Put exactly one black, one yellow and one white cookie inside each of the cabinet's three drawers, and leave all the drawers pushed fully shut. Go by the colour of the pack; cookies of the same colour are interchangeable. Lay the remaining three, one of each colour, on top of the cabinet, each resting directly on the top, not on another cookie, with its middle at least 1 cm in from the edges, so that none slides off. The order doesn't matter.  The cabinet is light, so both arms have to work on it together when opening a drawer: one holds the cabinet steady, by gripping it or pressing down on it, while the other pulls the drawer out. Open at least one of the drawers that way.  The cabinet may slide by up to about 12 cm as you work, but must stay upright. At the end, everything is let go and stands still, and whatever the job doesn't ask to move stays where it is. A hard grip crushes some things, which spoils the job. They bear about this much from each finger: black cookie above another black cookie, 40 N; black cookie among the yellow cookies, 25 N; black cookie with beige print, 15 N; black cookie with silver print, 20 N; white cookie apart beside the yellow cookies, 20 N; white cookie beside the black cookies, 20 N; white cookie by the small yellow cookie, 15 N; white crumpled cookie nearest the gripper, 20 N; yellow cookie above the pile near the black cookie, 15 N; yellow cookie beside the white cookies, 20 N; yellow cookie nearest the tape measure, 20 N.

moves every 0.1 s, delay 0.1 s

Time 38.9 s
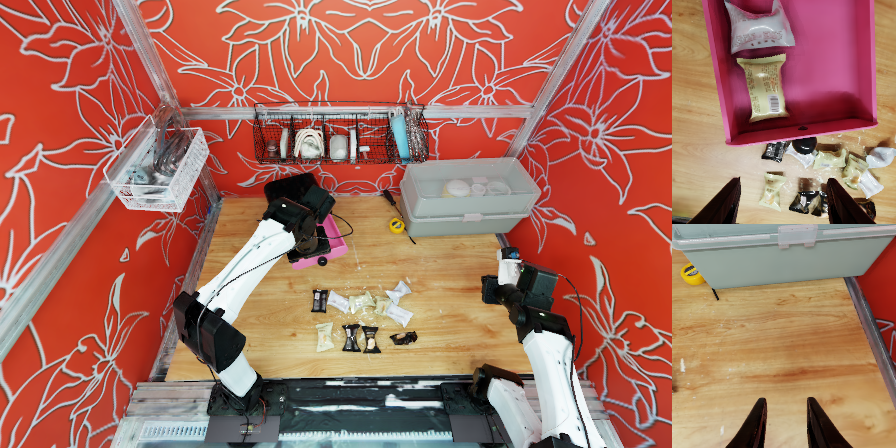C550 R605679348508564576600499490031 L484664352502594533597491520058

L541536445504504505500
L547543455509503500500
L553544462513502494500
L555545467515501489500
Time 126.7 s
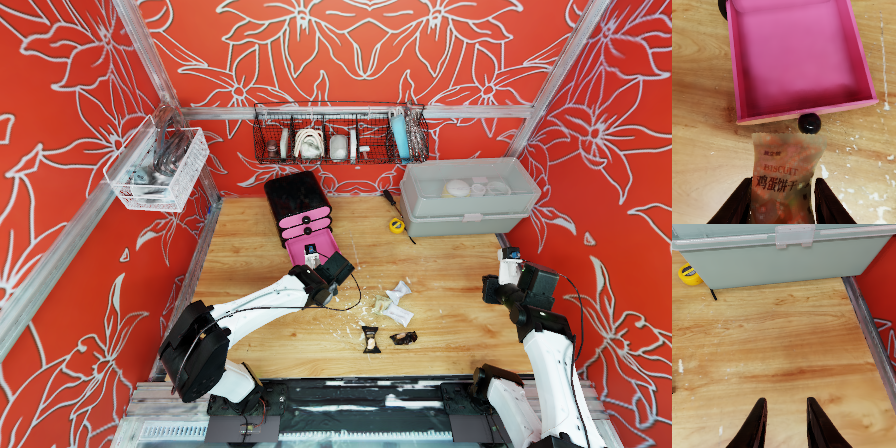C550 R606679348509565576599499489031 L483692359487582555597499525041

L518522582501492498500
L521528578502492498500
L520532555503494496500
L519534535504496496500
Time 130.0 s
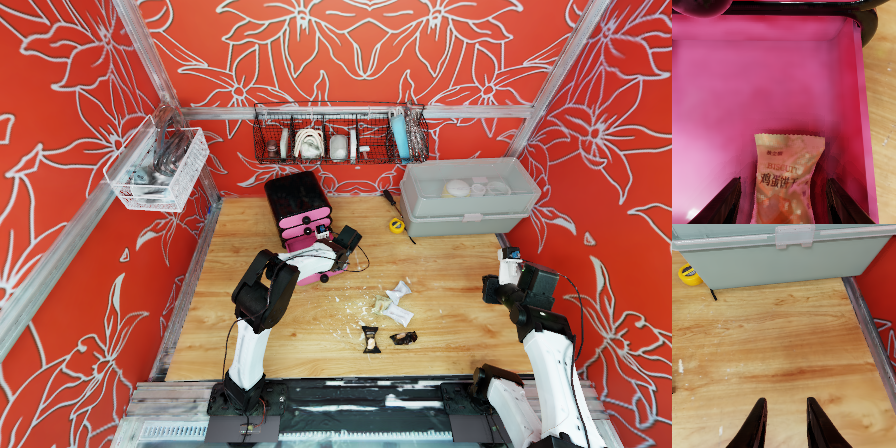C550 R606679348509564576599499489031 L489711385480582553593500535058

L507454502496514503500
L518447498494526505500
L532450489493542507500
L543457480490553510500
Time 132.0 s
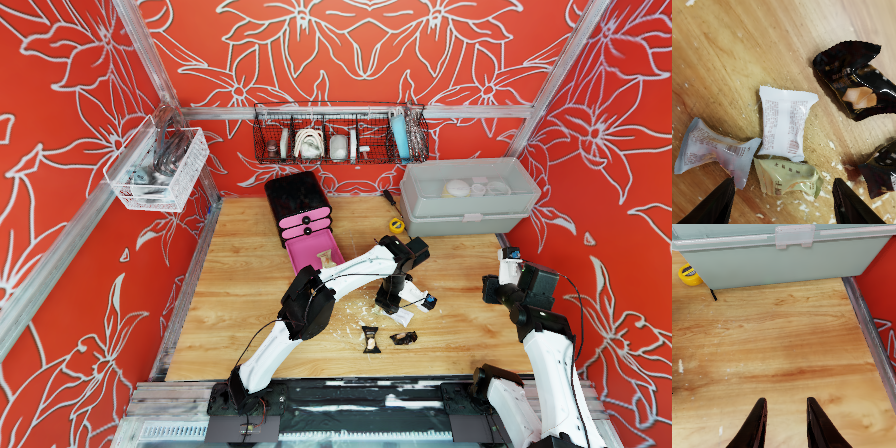C550 R606679348509564576599499489031 L542705337513599489442499419067

L508495498499508496500
L507492501499504496500
L509492502500503495500
L509493503500502495500
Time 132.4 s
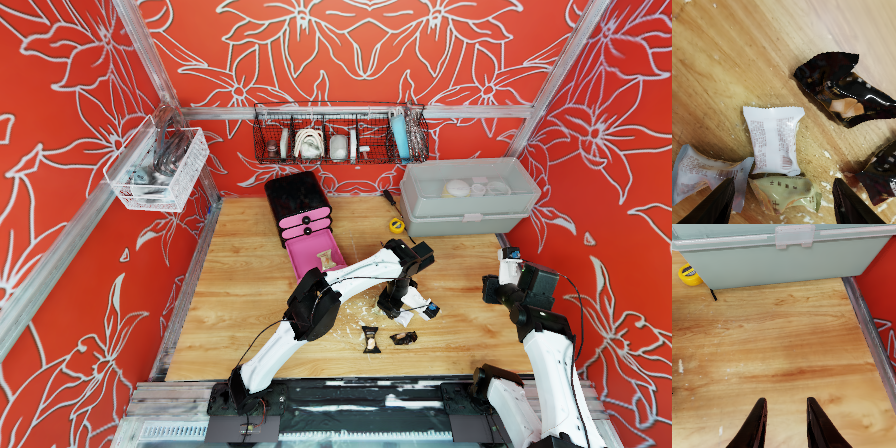C550 R606679348509564576599499489031 L543704336513598488438499421067

L507496502500501496500
L505498502
L504500503
L503500503
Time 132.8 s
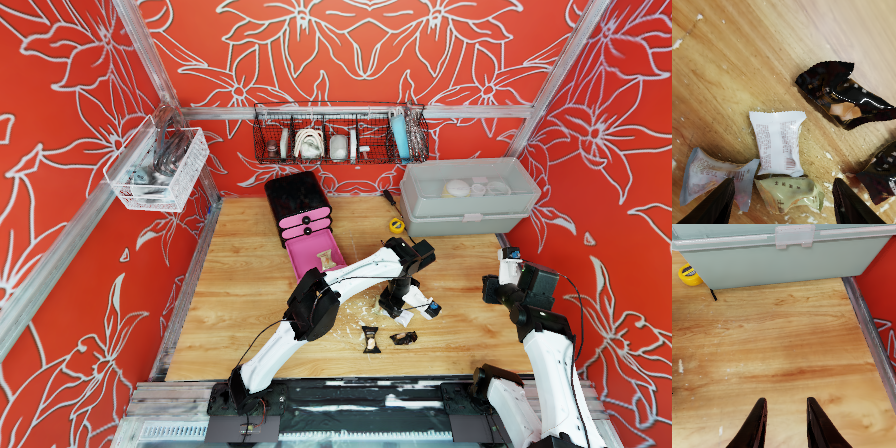C550 R606679348509564576599499489031 L544703336516598487437500422067

L502501503
L500502502
L499502501
L499501501
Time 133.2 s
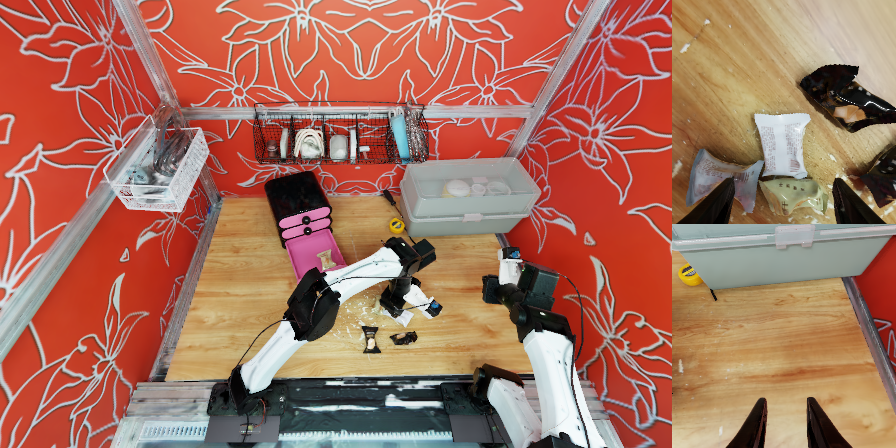C550 R606679348509564576599499489031 L545703337516598488437501422067

hold
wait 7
L506510501501497499500
L513519504502494496500
L514526503502495496500
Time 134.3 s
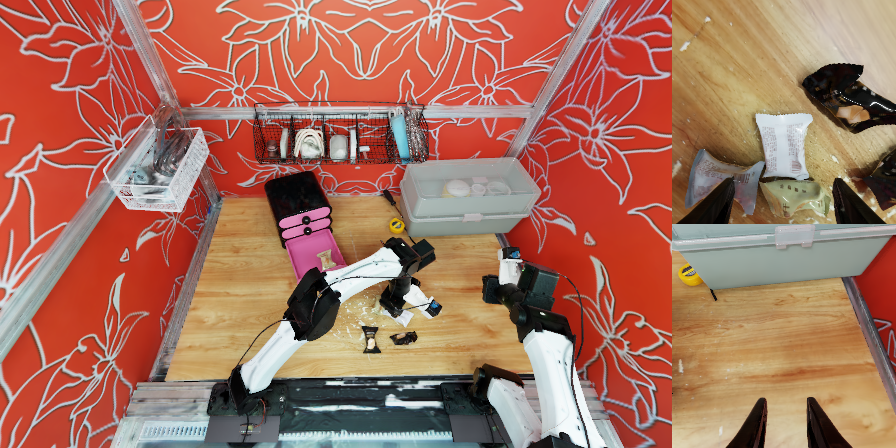C550 R606679348509564576599499489031 L545706337517598488439501421067

L513528502502496496500
L507526499501498499495
L500526496499499502495
L500518496499500502495
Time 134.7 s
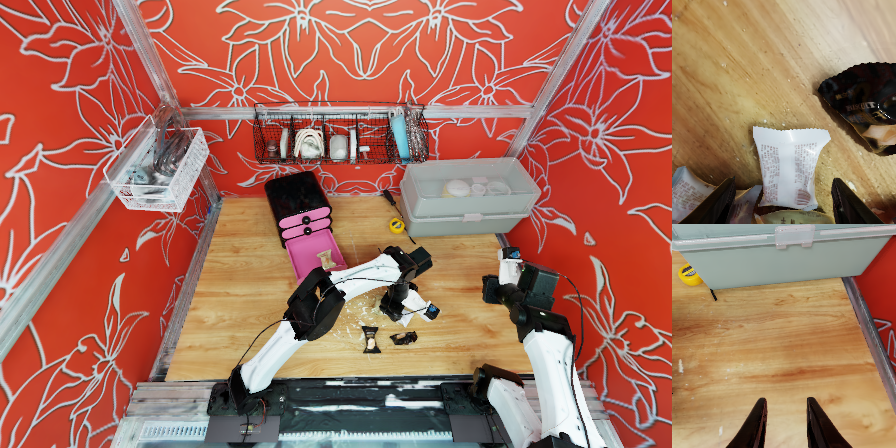C550 R606679348509564576599499489031 L545715337517598488441500419062

L501510497500500501495
L503504498501500500495
L503501498501500500495
L502501498500500500495
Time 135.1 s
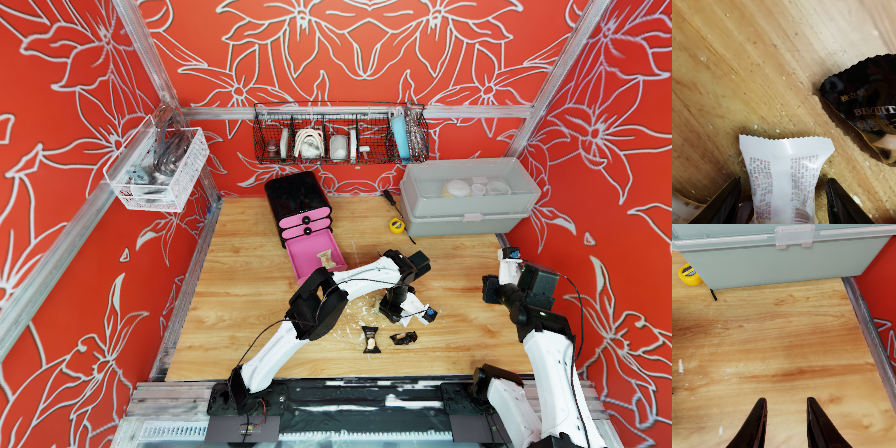C550 R606679348509564576599499489031 L545717337516598488441500419056

L502500498500500500495
L502500499500500500495
L502500499500500500495
L502500499501500500495
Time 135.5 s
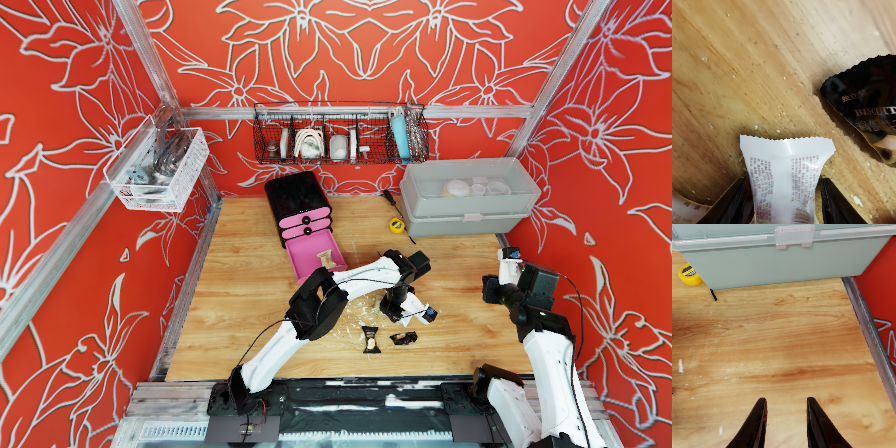C550 R606679348509564576599499489031 L545717337516598488442500419049

L502500499500500500495
L501500499500500500495
L500500500501500500495
L500500501501500500495
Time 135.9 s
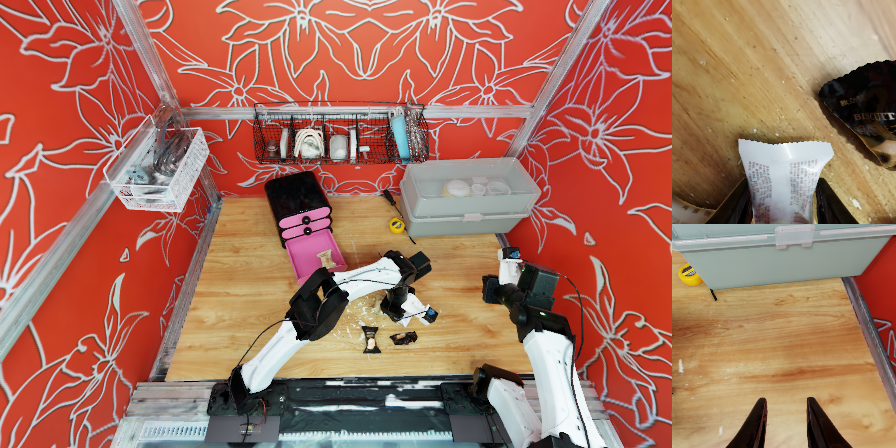C550 R606679348509564576599499489031 L545717336516598488442499419042

L500500501501500500495
L500500501500500500495
L500500501500500500495
L500500501500500500495
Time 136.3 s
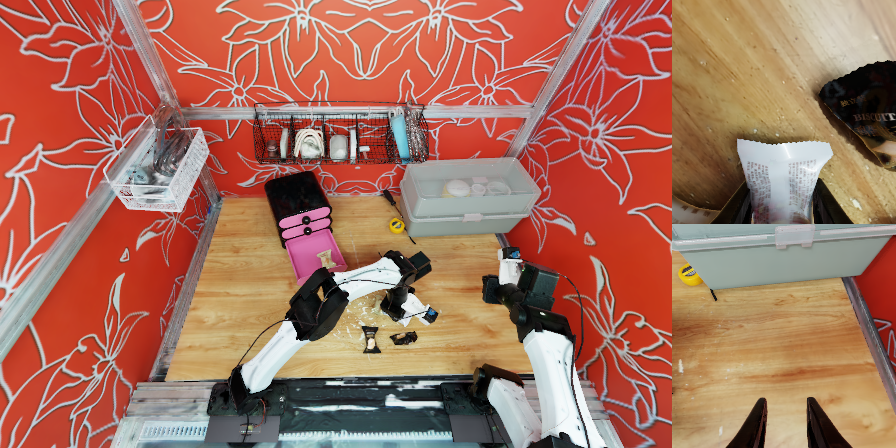C550 R606679348509564576599499489031 L545717336516598488442500419038

L500500501500500500495
L498490500500500500509
L497480499500500501500
L498468500
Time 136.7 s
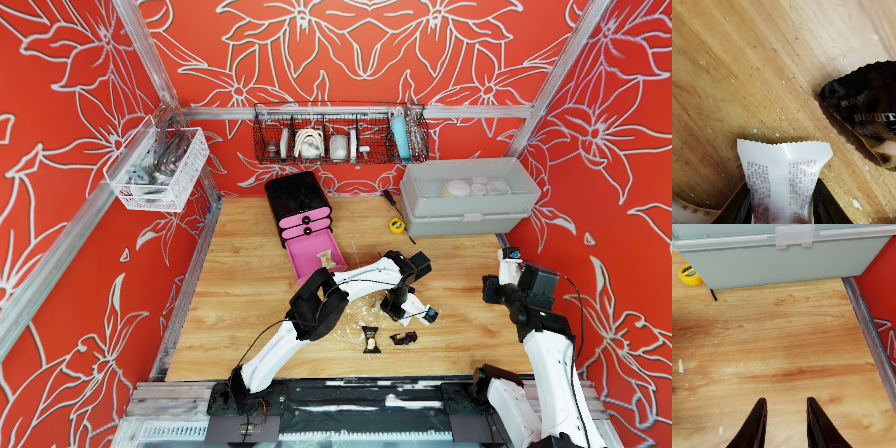C550 R606679348509564576599499489031 L545717336516598488442499419039

L501457501501500499500
L500466500
L495480497
L493490495
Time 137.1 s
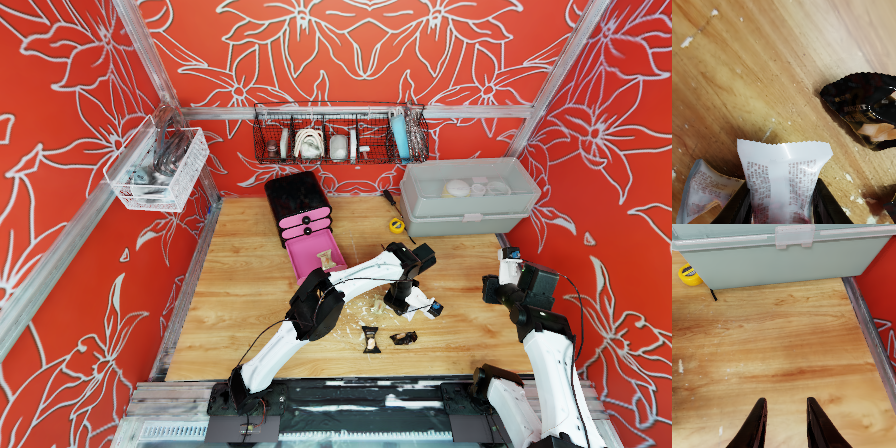C550 R606679348509564576599499489031 L546708337517598489442501419039

L495490497
L497490498
L498490498
L499490499
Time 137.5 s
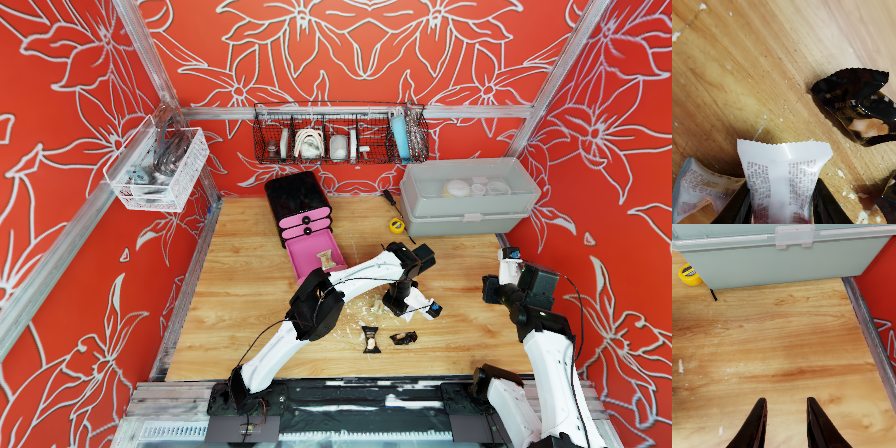C550 R606679348509564576599499489031 L545708337515598488442499419039

L500490500
L501490500
L502490501
L502491501
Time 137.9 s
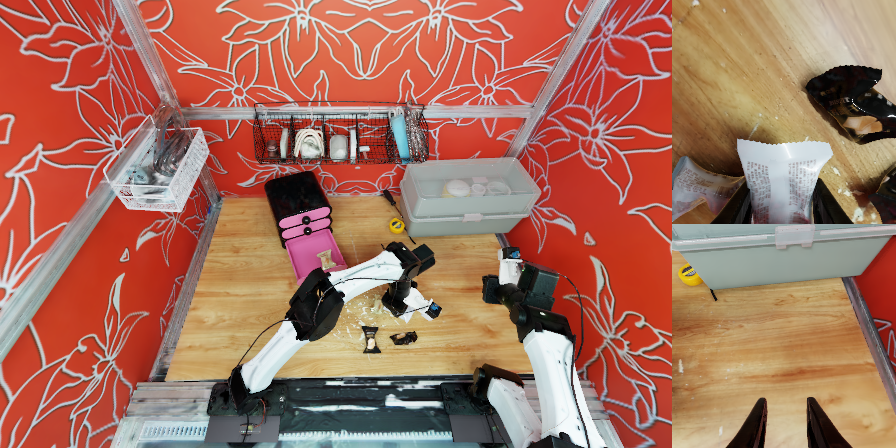C550 R606679348509564576599499489031 L545707336515598488442499419039

L502494501
L501497501
hold
L501502500
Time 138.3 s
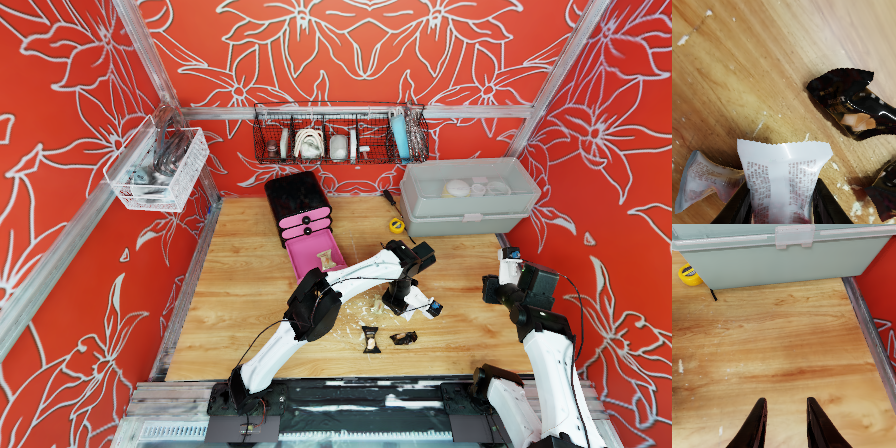C550 R606679348509564576599499489031 L545705337516598488442500419039

L501502500
L500502500
L500502500
hold
L500502500
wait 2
L494485509501495498500
L487468518503490495500
L470459536506480491500
L454456552508471489500
L440466563508465490500
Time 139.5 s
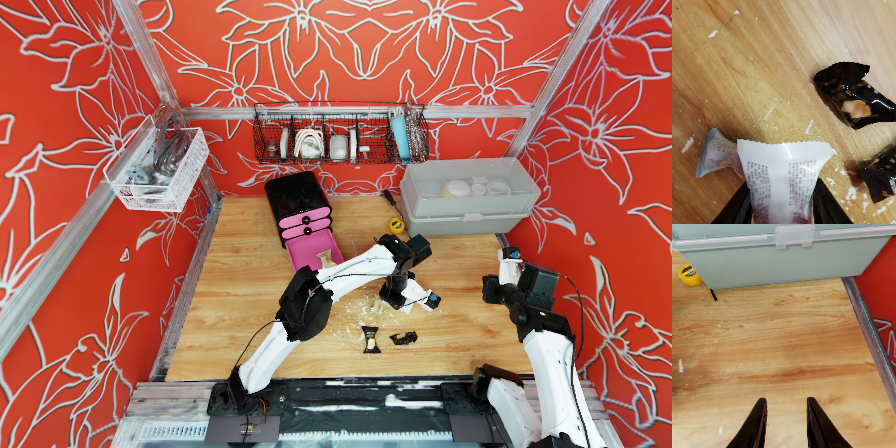C550 R606679348509564576599499489031 L538695342524597495454506412039

L439477566507463491500
L438489561506463492500
L437495556506464492500
L434497554507464492500
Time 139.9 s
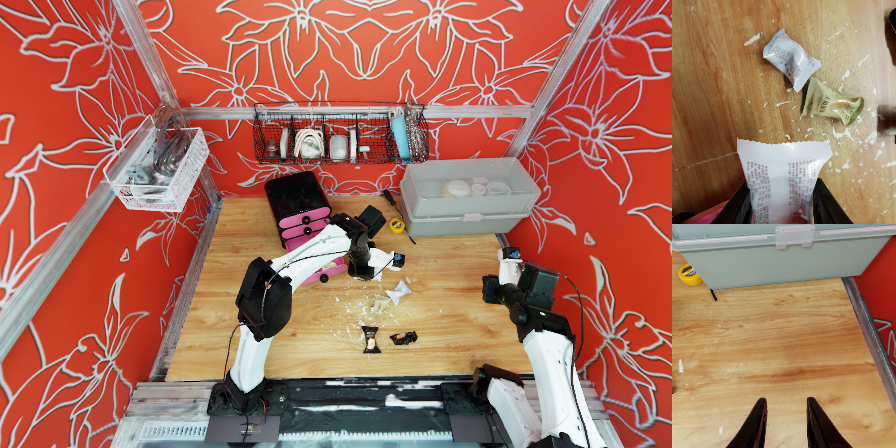C550 R606679348509564576599499489031 L513689363530594513496515401039

L433496555509464491500
L431500556510463491500
L430505555511463491500
L431515551510465491500
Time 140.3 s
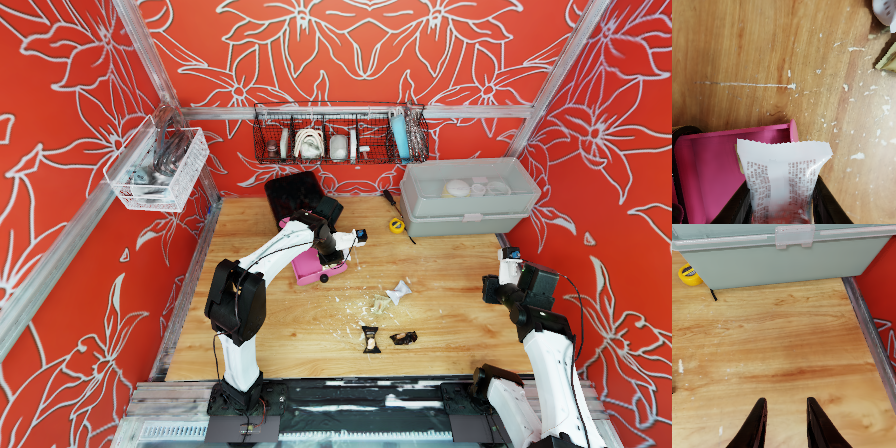C550 R606679348509564576599499489031 L493689376529591529531520407039

L433522548510467492500
L452532536508477495500
L469539526506487497500
L484537522502495499500
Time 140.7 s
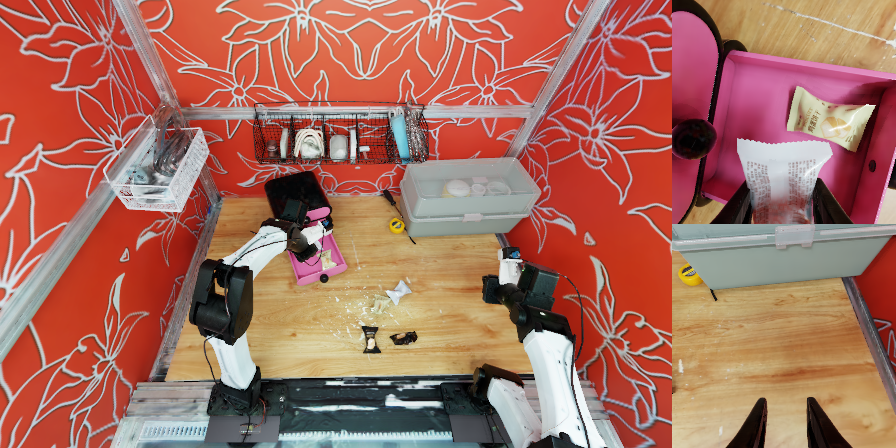C550 R606679348509564576599499489031 L473698386523589541556522420039

L489536522499499500500
L488533525497500501500
L486526528498499500500
L491514523
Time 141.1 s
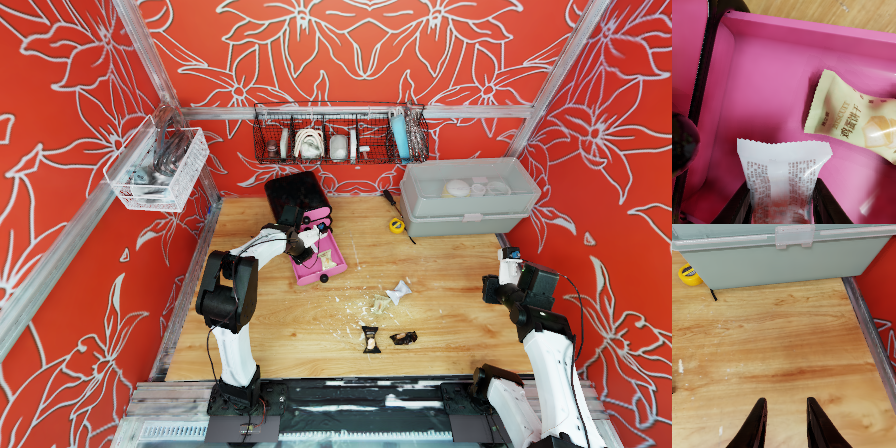C550 R606679348509564576599499489031 L470708391521590538558520421039

L496509514
L500507507
L501507506
L500507507
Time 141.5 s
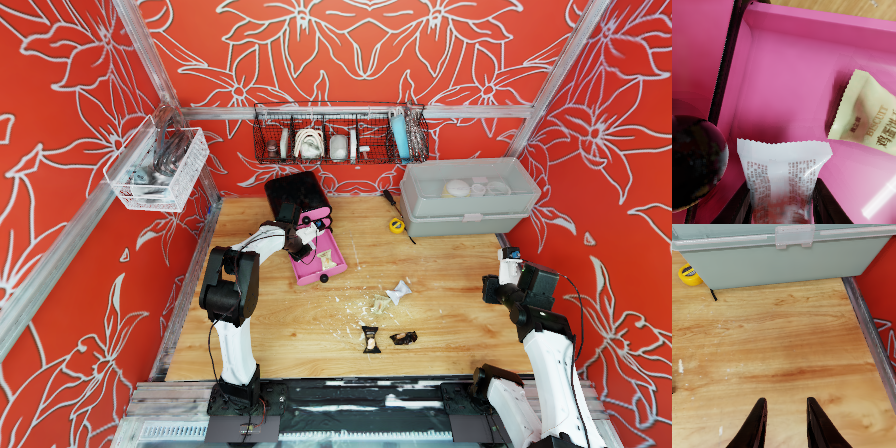C550 R606679348509564576599499489031 L469708393521590539558520421039

L500507506
L499505504
L499502502
hold
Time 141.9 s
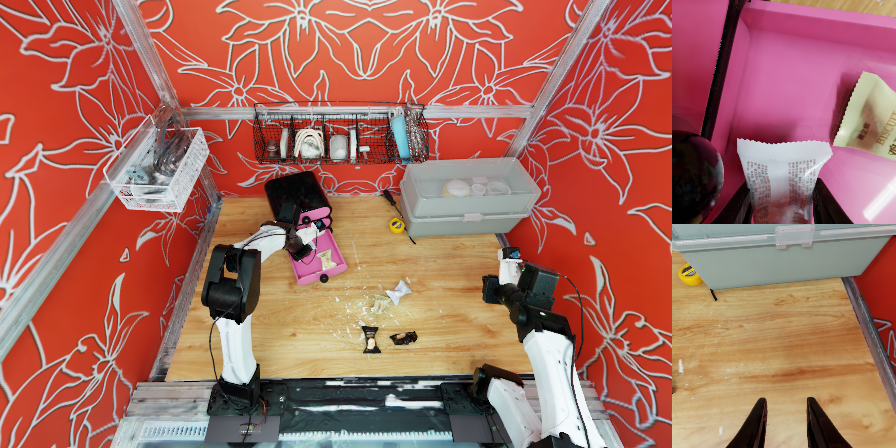C550 R606679348509564576599499489031 L469710394522590538557520421039

hold
hold
hold
L499500500500500500527
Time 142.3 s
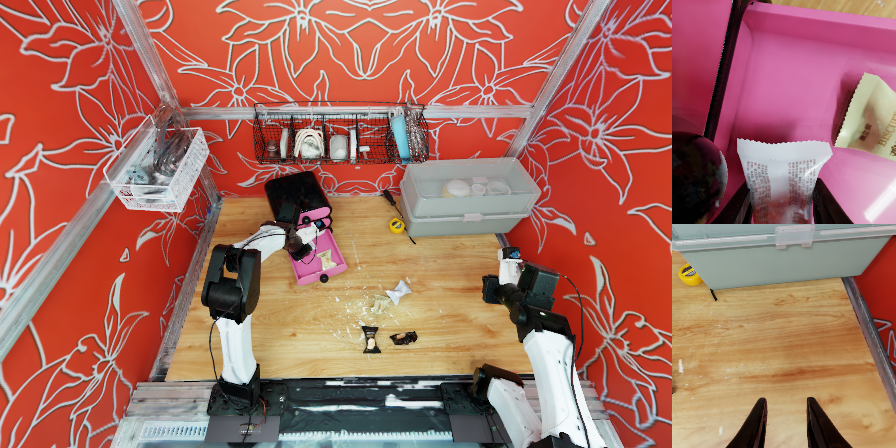C550 R606679348509564576599499489031 L470710394522590539557520421039

L499500500500500500527
L500500500500500500515
hold
hold
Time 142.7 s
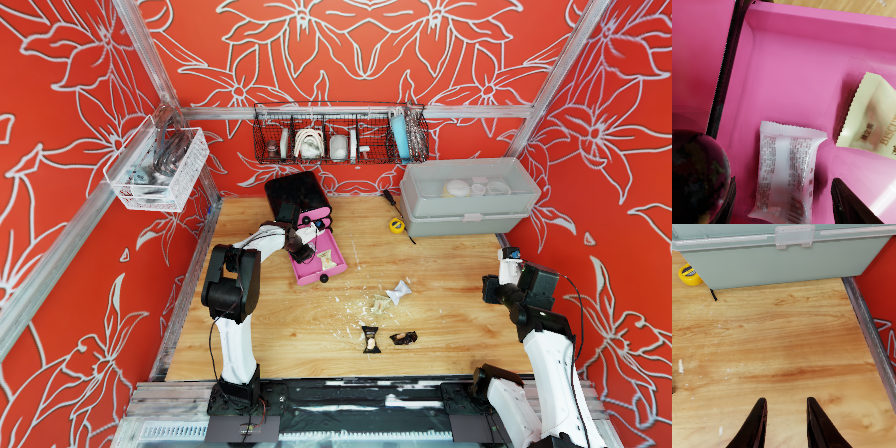C550 R606679348509564576599499489031 L469710394522590539558520421065

hold
L503481492
L505463485502499500500
L507448480501500500500
L508436478
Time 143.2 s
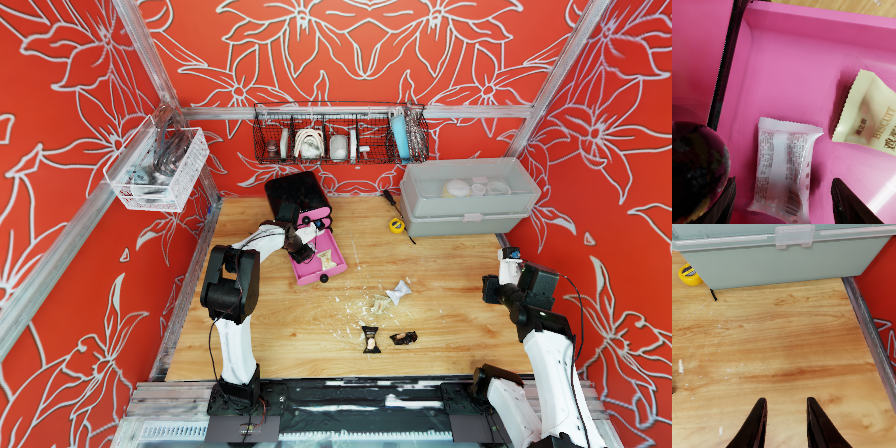C550 R606679348509564576599499489031 L469705392522590538557520421065

L524444465498501500500
L537459450494502501500
L549480434489504502500
L554490428487505503500
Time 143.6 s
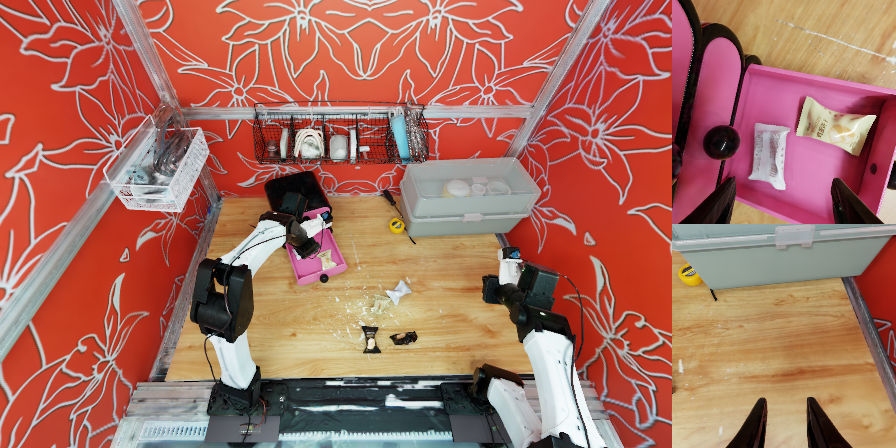C550 R606679348509564576599499489031 L485689380526590535551518416065

L553498428487504503500
L551503428488503504500
L550507430489502505500
L550509431490502505500
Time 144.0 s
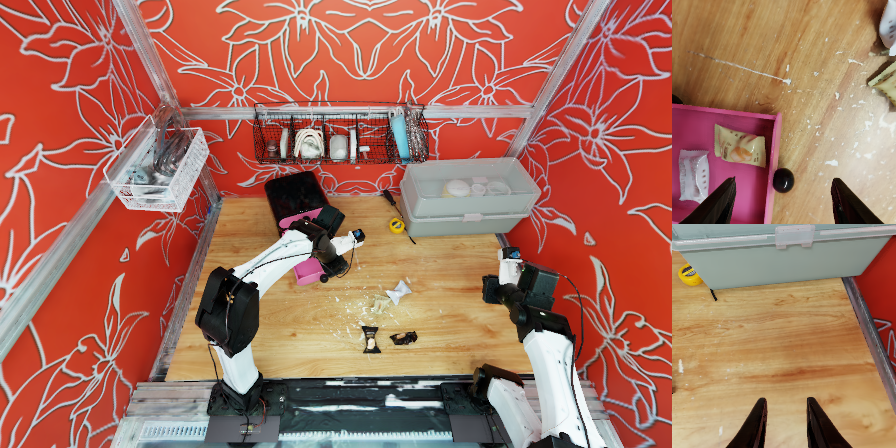C550 R606679348509564576599499489031 L504690362528593524542510410065

L550511434491502506500
L550514437492502506500
L552518442493502507495
L553522444493502507495
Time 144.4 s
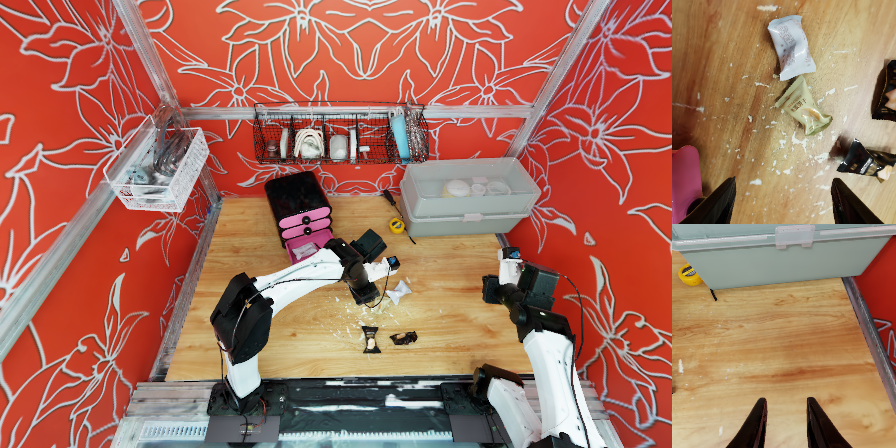C550 R606679348509564576599499489031 L524693340528595513532503405063

L553524446494502507500
L552525447494503508500
L541522456496503507500
L532519466498503507500
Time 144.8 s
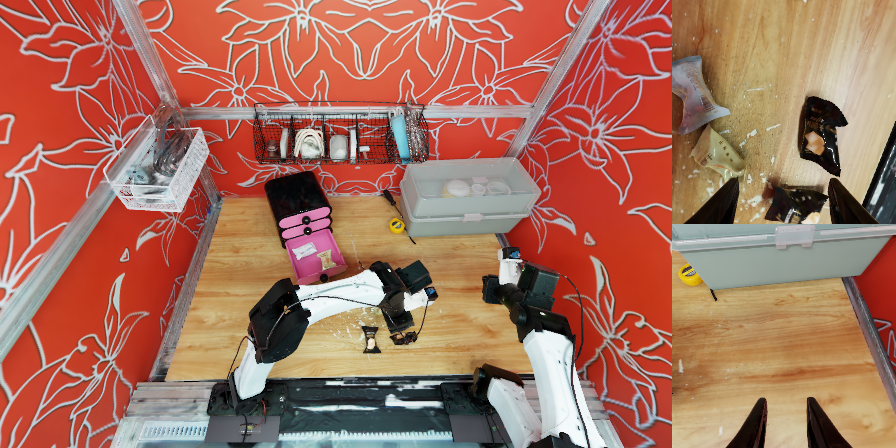C550 R606679348509564576599499489031 L546700322525597504523498403061

L512512481499500506500
L500506492500498505500
L491503499501497505500
L491502500501497504500
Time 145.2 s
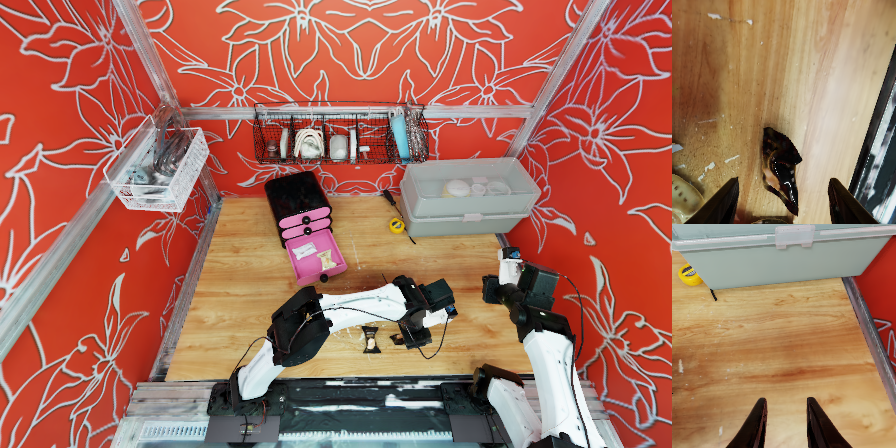C550 R606679348509564576599499489031 L551703317524597502520497402061

L491502500501498504500
L491502501501498504500
L492502500501498504500
L494501500501499503500
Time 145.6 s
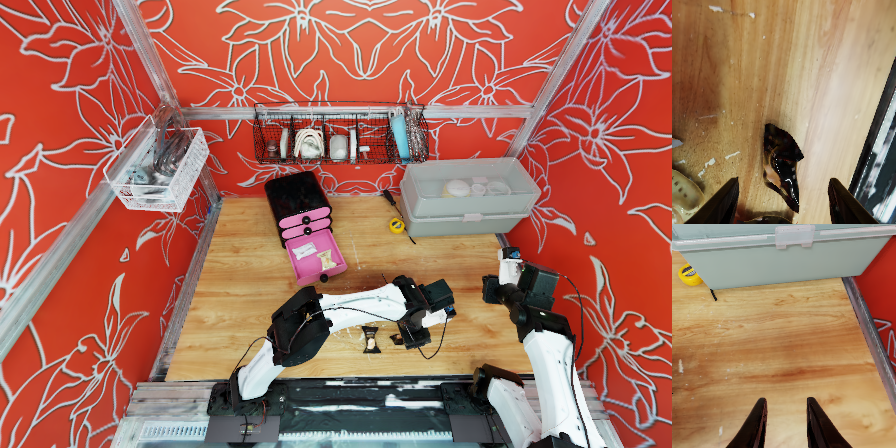C550 R606679348509564576599499489031 L549703317521598503522498402061

L496500500
L498500500
hold
hold
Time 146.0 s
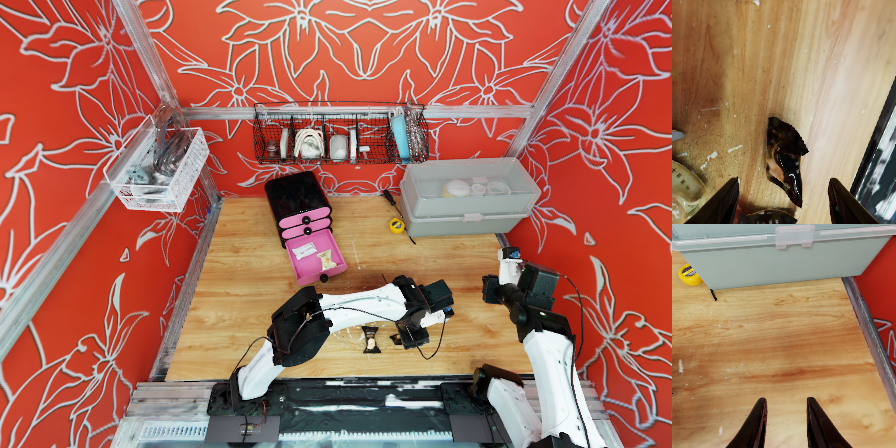C550 R606679348509564576599499489031 L548703317519598504523499403061

hold
L507509501501500497500
L513518502501500495500
L513526502501500495500
L512531502501500496500
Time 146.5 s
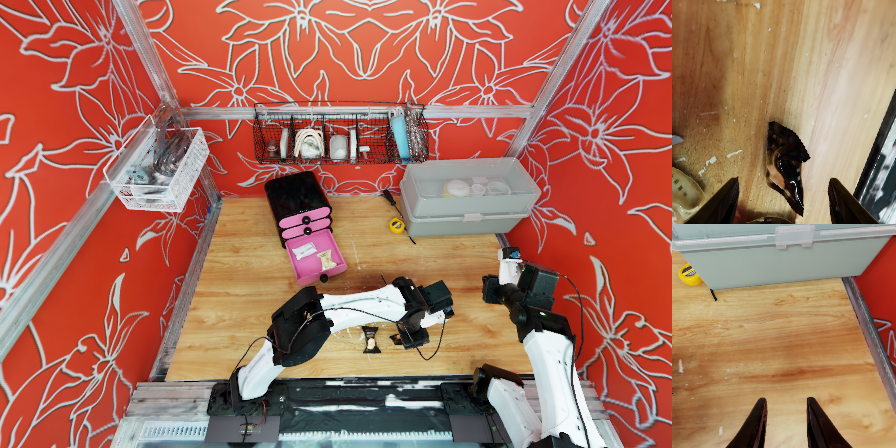C550 R606679348509564576599499489031 L550706318522597505523500403061

L504535500500500500495
L497536498499500503495
L496526498499500503495
L499516498499500501495
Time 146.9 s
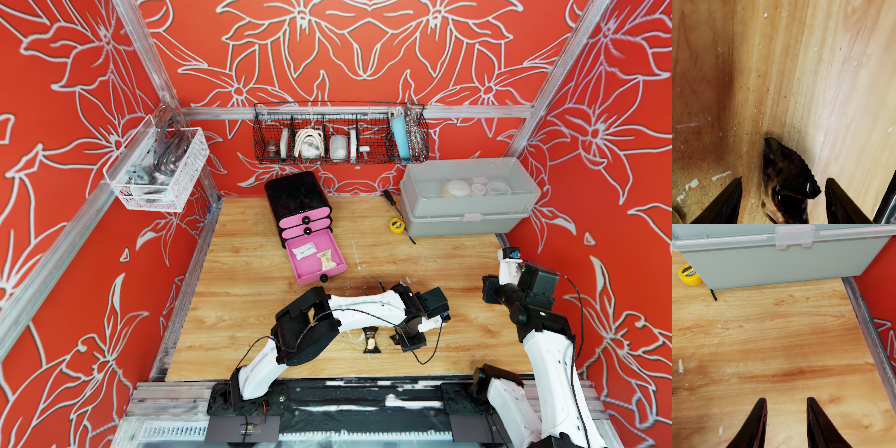C550 R606679348509564576599499489031 L549715317520598504523499403054

L502509500500500500495
L502507500500500499495
L501507499500501500495
L501507499500500500495
